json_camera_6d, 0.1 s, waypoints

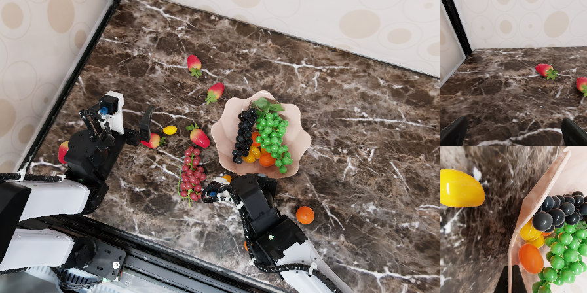R 90 78 699, 5 -42 90, 10 -90 -43, 4. L -221 -101 698, 25 -84 49, 96 28 -1, 94. Camera 748, 0 -28 -96
{"right": {"position": [0.090, 0.078, 0.699], "rotation": [-0.994, -0.112, 0.008, 0.098, -0.900, -0.426], "gripper": 0.004}, "left": {"position": [-0.221, -0.101, 0.698], "rotation": [0.127, -0.470, -0.874, 0.959, 0.282, -0.012], "gripper": 0.094}}

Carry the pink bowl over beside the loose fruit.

{"right": {"position": [0.090, 0.082, 0.701], "rotation": [-0.992, -0.121, 0.024, 0.099, -0.897, -0.430], "gripper": 0.000}, "left": {"position": [-0.221, -0.101, 0.698], "rotation": [0.127, -0.469, -0.874, 0.959, 0.282, -0.012], "gripper": 0.094}}
